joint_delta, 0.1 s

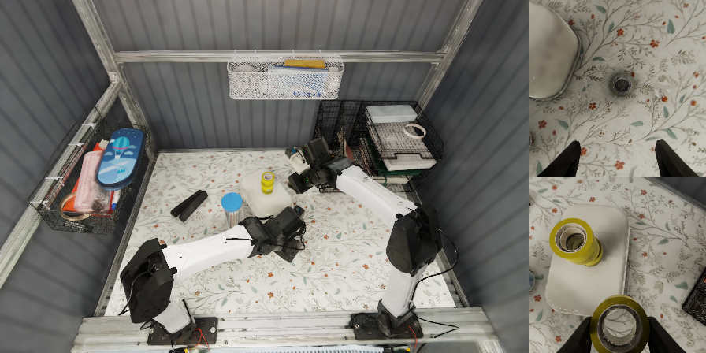R joints 28 107 94 -41 -4 -6, 425 -57 175, 48 34 -81, 58 -81 0, 46. L joints -59 90 67 -37 -10 -15, 223 -13 124, 38 -33 -86, -66 -75 0, 69. Camera -133 62 889, 63 -1 -77, -2 -100 0

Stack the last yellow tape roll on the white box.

R531574635429522524454 L494560486580506517501
